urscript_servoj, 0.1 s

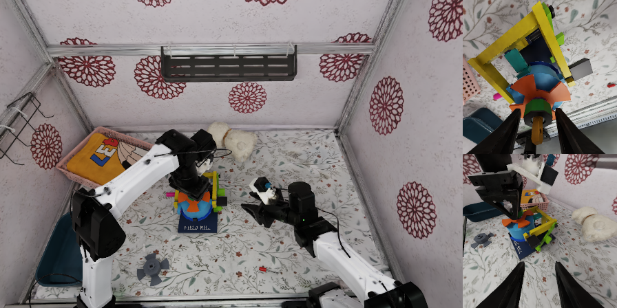R joints 17 62 29 6 -35 -16, 280 -116 185, 53 76 -37, 82 -57 1, 44. L joints -39 117 115 -86 -2 -8, 311 63 183, 7 -1 -100, -52 -86 -3, 52. Camera -136 -55 900, 65 -1 -76, -2 -100 0
servoj([0.2971, 1.0858, 0.5051, 0.1112, -0.6120, -0.2756]) # right
rq_move(126) # right
servoj([-0.6792, 2.0367, 2.0098, -1.4999, -0.0317, -0.1391]) # left
rq_move(105) # left

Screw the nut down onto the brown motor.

rq_move(125) # right
servoj([-0.6689, 2.0331, 2.0039, -1.4818, -0.0102, -0.8040]) # left
rq_move(102) # left
